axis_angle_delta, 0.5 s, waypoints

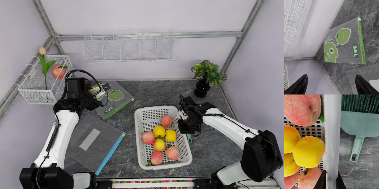R 251 -172 103, 9 14 -99, 9 -99 -13, 17. L 381 293 276, 77 -8 -64, -59 -46 -66, 76. Camera -125 53 875, 64 -1 -77, -2 -100 -1

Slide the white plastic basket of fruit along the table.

right position: -0.7 -0.6 0.3; rotation: -0.47 0.02 0.88 3.1; gripper: 1.2
left position: -3.2 -6.7 -10.6; rotation: 0.05 -0.62 0.78 6.1; gripper: 7.6
